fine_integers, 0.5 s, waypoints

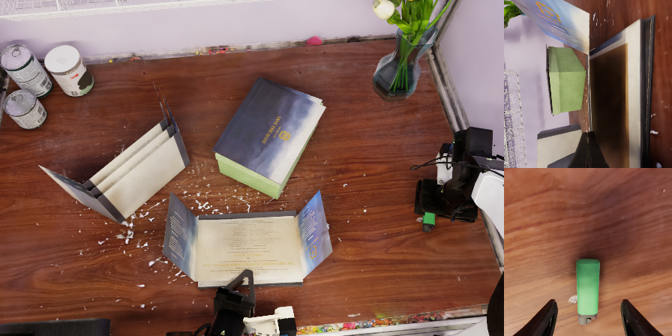R 316 -371 39, 15 -5 -99, -18 -98 2, 63. L 168 20 62, 90 -29 -33, -34 4 -94, 1. Camera 9 -6 874, 43 2 -90, 1 -100 -2
31604,-37086,3937,30816,-2807,2392,6259,16791,1989,6228,-13155,16906,-12574,141

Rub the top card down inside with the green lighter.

31427,-36890,2318,31062,-2995,2275,6295,18054,1880,5680,-13380,16306,-13081,0
